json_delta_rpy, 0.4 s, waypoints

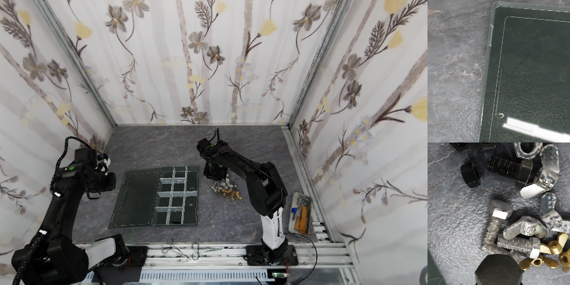R 309 -84 88, 7 -2 -100, -20 -98 1, 15. L 238 365 162, 32 5 -95, 16 -99 0, 20. Camera -130 -74 887, 64 0 -77, -1 -100 0

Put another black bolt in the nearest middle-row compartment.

{"right": {"position": {"x": -35.3, "y": 46.1, "z": 22.1}, "rotation": {"roll": -7.3, "pitch": -6.2, "yaw": 30.2}, "grip": 0.00}, "left": {"position": {"x": 0.1, "y": 0.0, "z": -0.1}}}
